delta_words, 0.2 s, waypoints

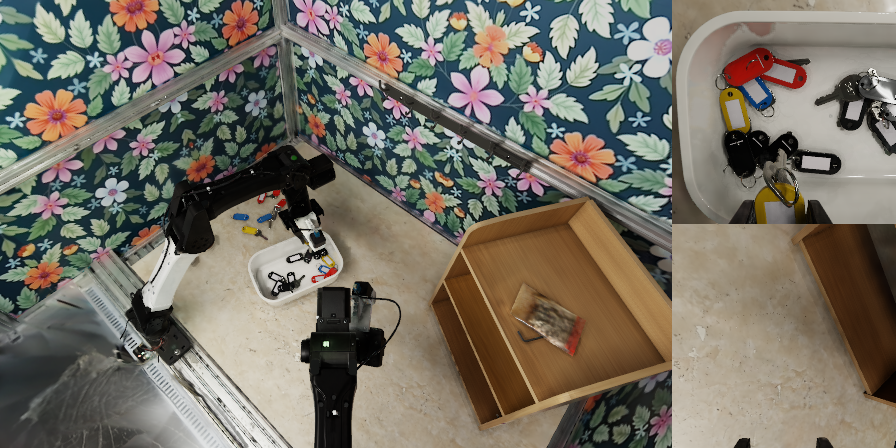R 80 796 242, 50 82 30, 86 -43 -27, 33. L -75 875 544, 13 96 -24, -89 0 -46, 23. Camera 1010, 0 83 56, 100 0 0

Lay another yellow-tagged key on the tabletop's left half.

R right 0 open 1 L left 1 up 1 away 6 ccw 1 close 10
